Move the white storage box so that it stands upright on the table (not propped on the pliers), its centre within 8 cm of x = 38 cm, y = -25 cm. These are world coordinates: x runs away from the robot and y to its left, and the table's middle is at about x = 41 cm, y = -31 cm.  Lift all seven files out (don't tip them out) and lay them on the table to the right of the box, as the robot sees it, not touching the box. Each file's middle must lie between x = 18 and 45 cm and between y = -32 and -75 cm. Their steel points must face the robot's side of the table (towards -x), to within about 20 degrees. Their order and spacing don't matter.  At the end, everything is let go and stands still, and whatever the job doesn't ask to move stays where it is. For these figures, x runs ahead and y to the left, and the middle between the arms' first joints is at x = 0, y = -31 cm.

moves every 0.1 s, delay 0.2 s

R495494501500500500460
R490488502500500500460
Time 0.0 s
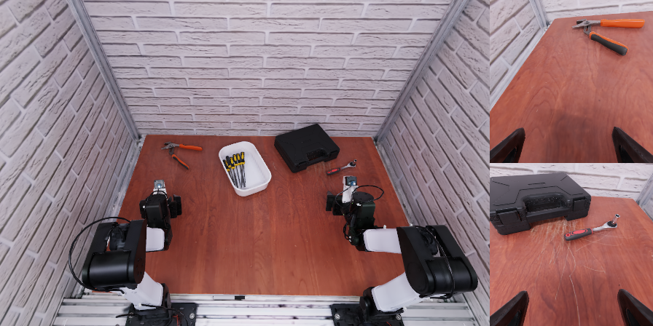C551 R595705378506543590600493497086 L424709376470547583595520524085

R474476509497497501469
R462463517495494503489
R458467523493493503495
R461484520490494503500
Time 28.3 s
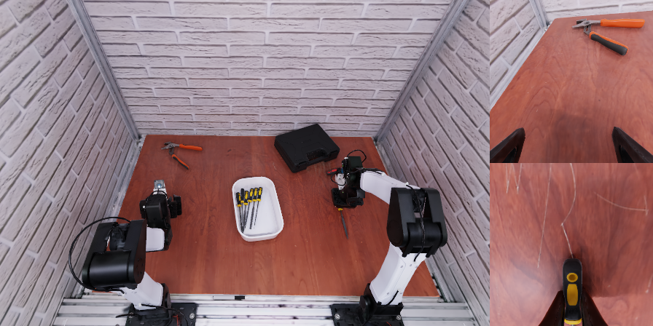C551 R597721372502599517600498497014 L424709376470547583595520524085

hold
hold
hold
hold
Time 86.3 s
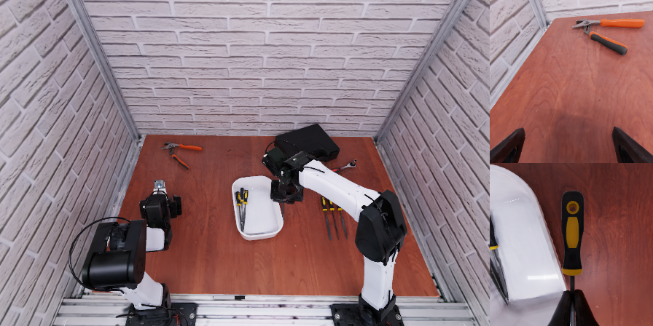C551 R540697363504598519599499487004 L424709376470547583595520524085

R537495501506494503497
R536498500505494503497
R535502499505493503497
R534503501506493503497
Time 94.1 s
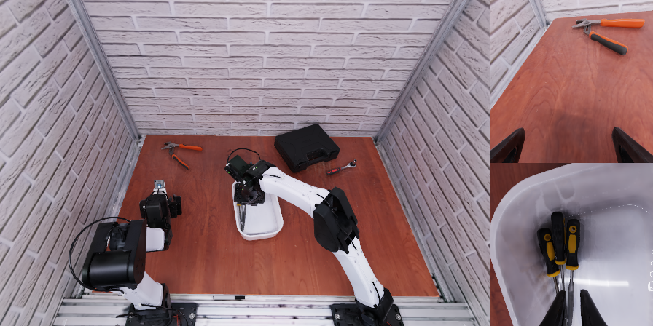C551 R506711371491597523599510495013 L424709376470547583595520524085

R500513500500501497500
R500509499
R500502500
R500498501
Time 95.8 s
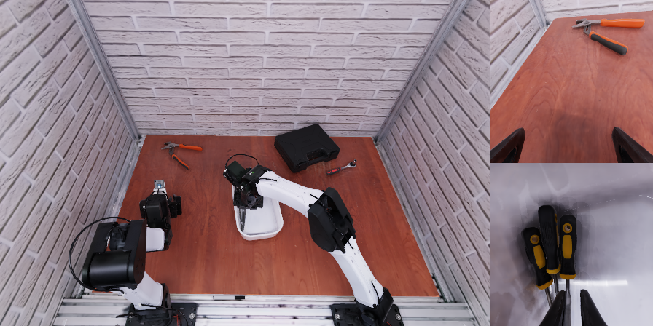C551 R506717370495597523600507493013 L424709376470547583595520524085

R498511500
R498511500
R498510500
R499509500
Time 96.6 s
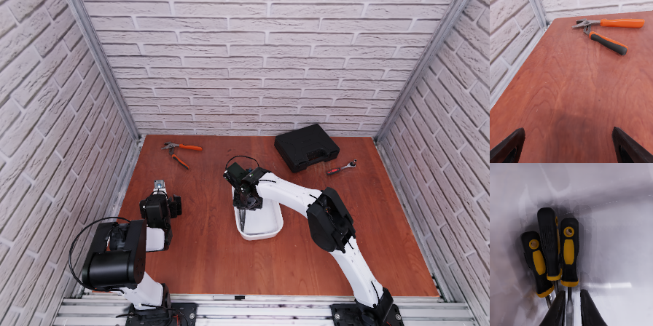C551 R505719371493597524599509493013 L424709376470547583595520524085

R500508498
R500505498
R500502499
hold
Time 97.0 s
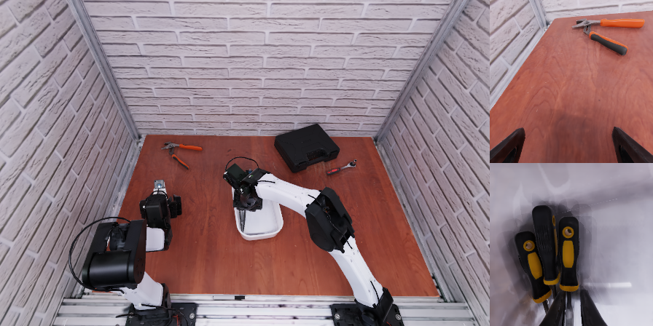C551 R505721371494597524599508492013 L424709376470547583595520524085

hold
hold
R500500500500501500487
R500500500500501500486
R500500500500501500495
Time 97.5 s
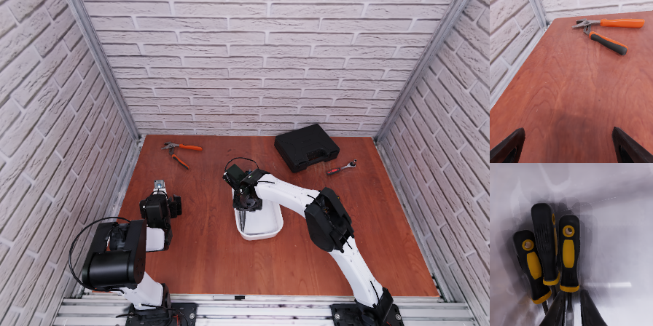C551 R505721371495597524599507492010 L424709376470547583595520524085

R500500500500500500495
R500500500500500500495
R500493500
R501487500
R503469499
R504451500
R509436501
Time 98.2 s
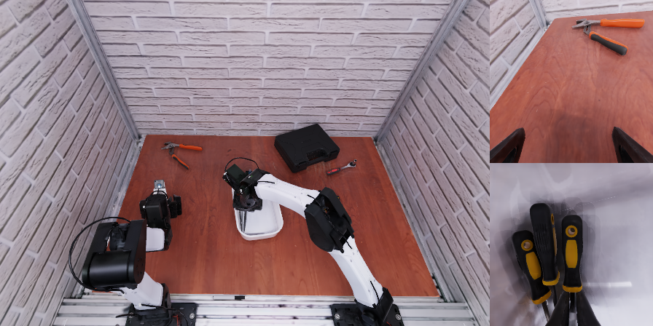C551 R506721370495597523599507492006 L424709376470547583595520524085

R514428501
R517435500
R517443498
R514458500
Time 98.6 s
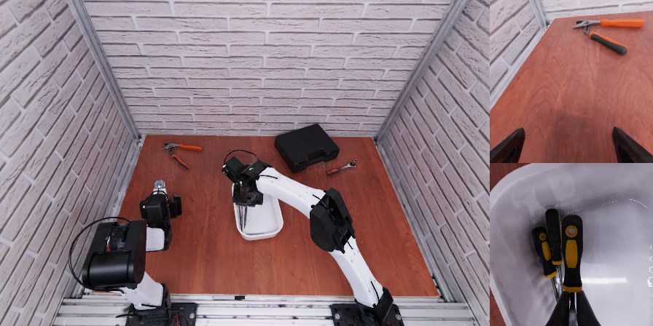C551 R506710370496597523599506492006 L424709376470547583595520524085

R511470500
R507475501
R504476502503499503495
R503475503503499503495
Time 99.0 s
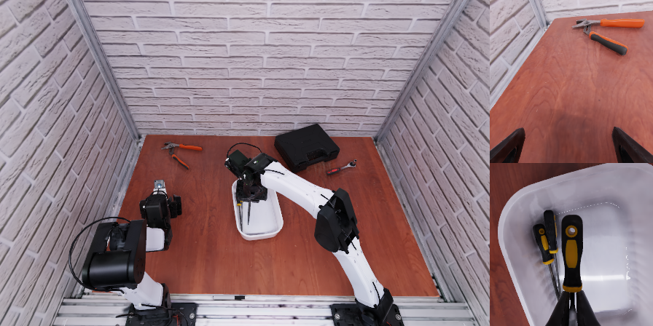C551 R509703369497598522599505491006 L424709376470547583595520524085

R503475503503499503495
R503477503503499503495
R501482503503500503495
R500490502
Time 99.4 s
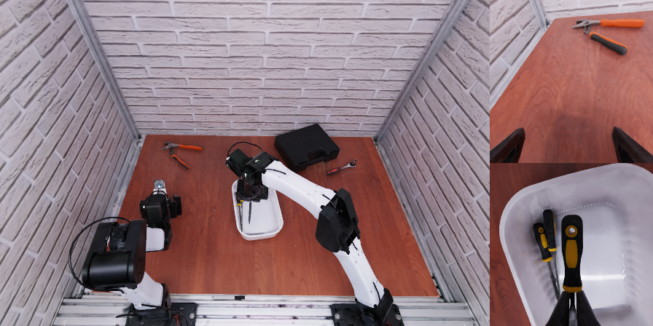C551 R510701369496597522600506492006 L424709376470547583595520524085

hold
R499505500
R499505500
R499505500
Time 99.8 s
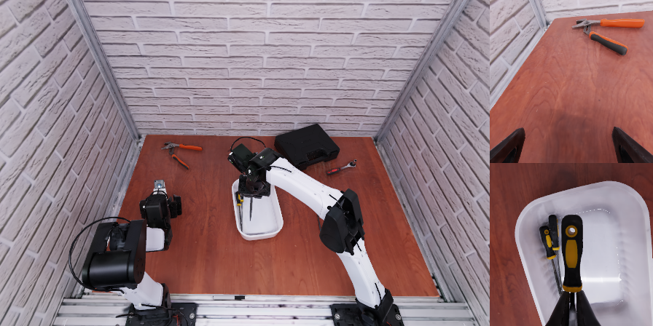C551 R510696370494597525599508492006 L424709376470547583595520524085

R499505500
R499505500
R499505500
R499504500
R499504500
R499504500
R499504500
R500504500
R500504500
R500504500
R499503500
R500503500
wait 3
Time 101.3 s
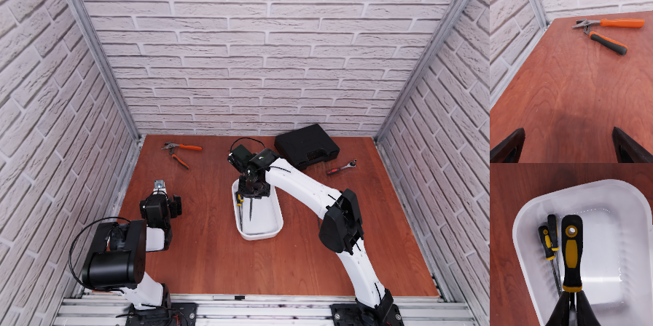C551 R510697370494597524599508492006 L424709376470547583595520524085

hold
hold
R510499498499499499495
R518496497
R531491496500498498495
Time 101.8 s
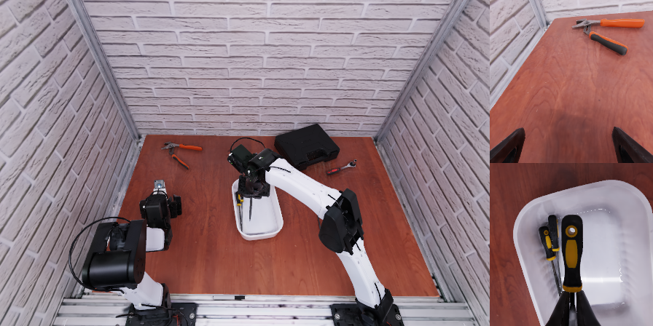C551 R510697370495597524599508492006 L424709376470547583595520524085

R539478498
R541467500505498503495
R527468502506497504495
R526475501505497503495
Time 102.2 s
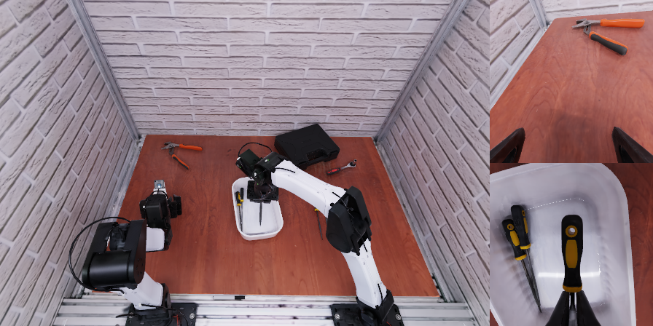C551 R521701367501598519600501492006 L424709376470547583595520524085

R529483499503496502495
R539487495502496501495
R531484497502497502495
R532483500504497503495
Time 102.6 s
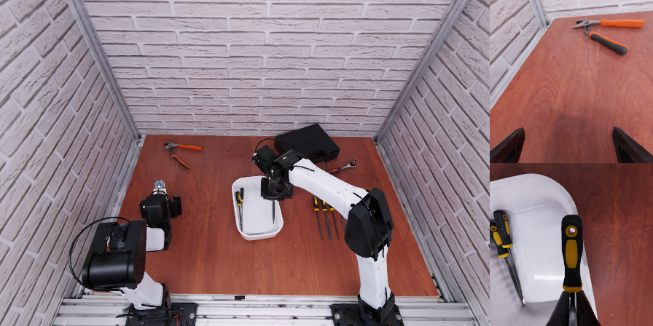C551 R531698367500598521600501492006 L424709376470547583595520524085

R531486499504496503495
R538492495503495502495
R528490498503496502495
R528494500504496502495
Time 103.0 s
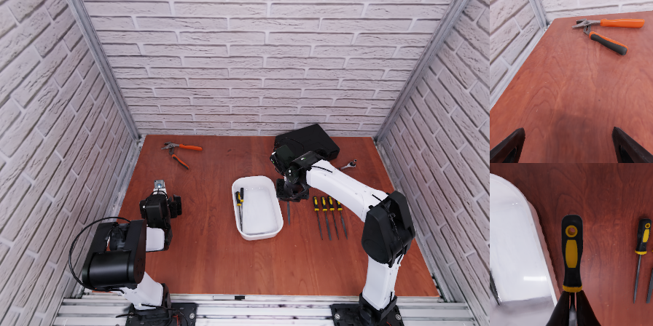C551 R544697365501598521600500493006 L424709376470547583595520524085

R528498500504495502495
R534504496503495502495
R526499499503496502495
R519506503504496502495
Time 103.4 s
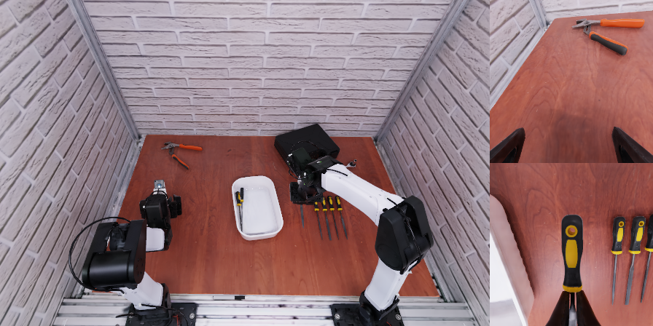C551 R556700364502598520600499494006 L424709376470547583595520524085

R513515504505495502495
R513524501504495502495
R510517502504496502495
R503512508506497503495
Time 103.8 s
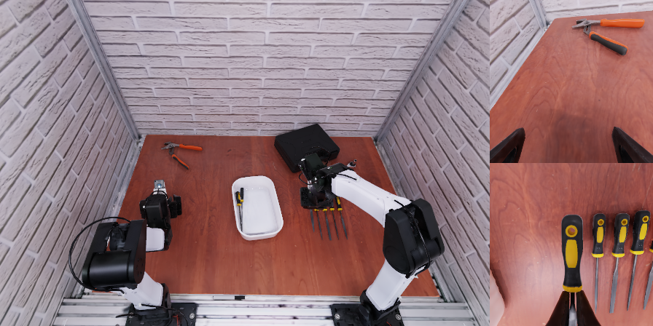C551 R564707362504598519600497495006 L424709376470547583595520524085

R497509511507497504495
R495511508505497503495
R496511506504498503495
R496511506503499503495
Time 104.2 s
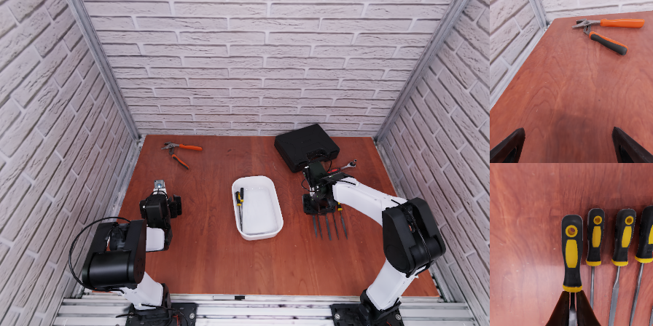C551 R567714362503598521600497497006 L424709376470547583595520524085

R497511504502499502495
R497509504
R498507503
R498507503
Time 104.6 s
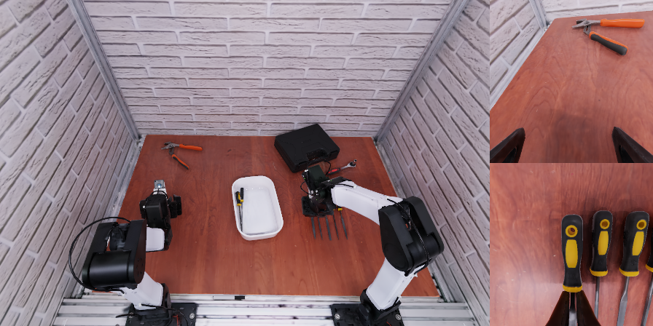C551 R567718362502597523600498497006 L424709376470547583595520524085

R498508502
R498508501
R498505501
R498502501
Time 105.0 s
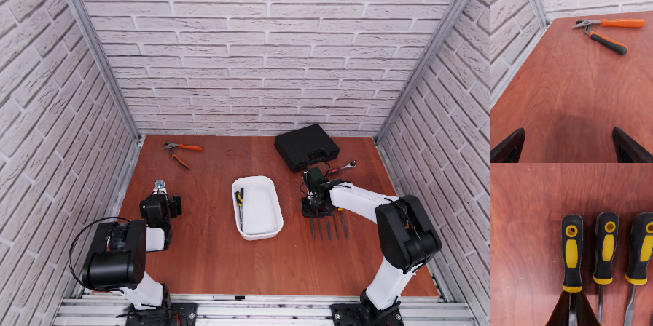C551 R567720363502597523600499497006 L424709376470547583595520524085

R498500502
hold
hold
hold
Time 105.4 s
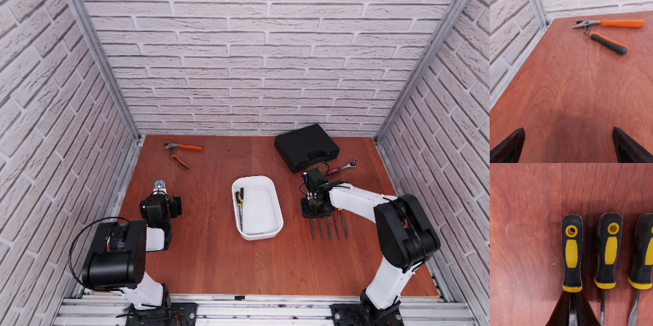C551 R567721363502597524600499497006 L424709376470547583595520524085

hold
hold
R500500500500500500514
R500500500500500500509
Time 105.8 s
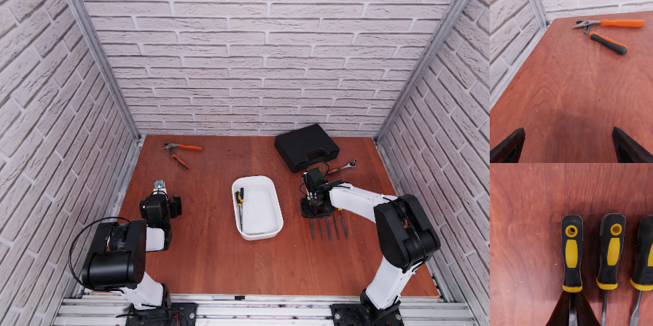C551 R566721363501597524600500498006 L425709376470547583595520524085

R500500500500500500506
hold
hold
hold
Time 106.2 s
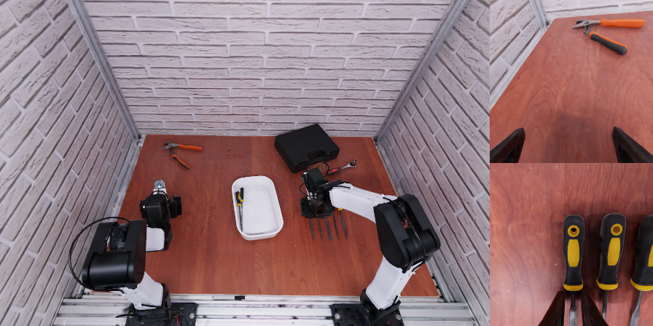C551 R566721363501597524600500498015 L425709376470547583595520524085

hold
R500491500
R500482500
R490462504500500503500
R479442510502499506500
R461433517504499509500
R450436516503499509500
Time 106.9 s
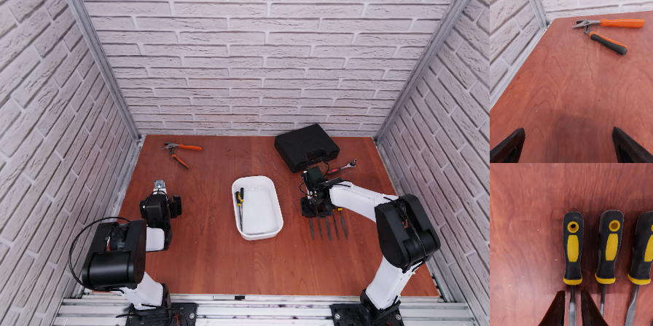C551 R566718364500598522600500498015 L425709376470547583595520524085

R447454508501499508509
R451474502498500506509
R458491498495502505505
R471496497495503503500
